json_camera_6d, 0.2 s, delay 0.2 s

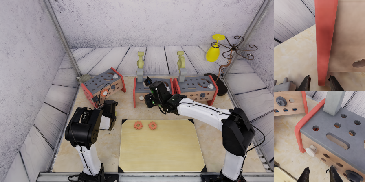R 65 33 858, -36 -11 93, 87 -39 29, 30. L -256 107 955, -61 -26 75, 74 -52 42, 28. Camera 848, -2 -65 -76
{"right": {"position": [0.065, 0.033, 0.858], "rotation": [-0.334, -0.912, -0.240, 0.873, -0.395, 0.286], "gripper": 0.030}, "left": {"position": [-0.256, 0.107, 0.955], "rotation": [-0.277, -0.812, -0.513, 0.740, -0.521, 0.425], "gripper": 0.028}}

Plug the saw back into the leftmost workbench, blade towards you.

{"right": {"position": [0.066, 0.067, 0.849], "rotation": [-0.441, -0.882, -0.164, 0.786, -0.468, 0.404], "gripper": 0.030}, "left": {"position": [-0.264, 0.098, 0.967], "rotation": [-0.269, -0.812, -0.518, 0.753, -0.513, 0.412], "gripper": 0.028}}
